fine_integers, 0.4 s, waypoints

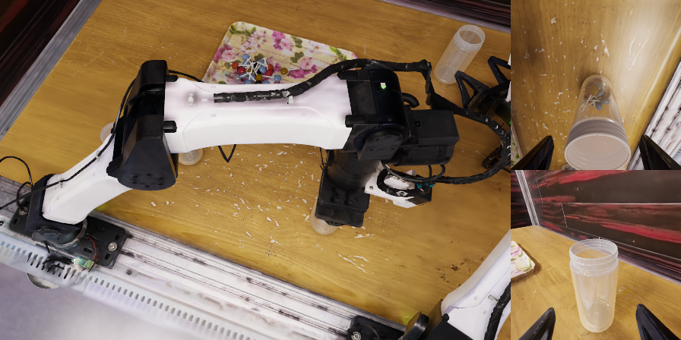R 540 -304 74, 70 71 -6, 71 -70 -2, 77. L 175 -116 121, 0 0 -100, -99 -13 0, 77. Camera -97 -81 735, 40 15 -91, 34 -94 0
54039,-30391,7360,-18154,-7396,-16946,7717,17484,-11601,12110,23644,-20686,-53,7657

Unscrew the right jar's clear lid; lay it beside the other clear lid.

53549,-30025,9278,-18762,-7538,-17244,7826,17484,-11601,12110,23644,-20686,-53,3478
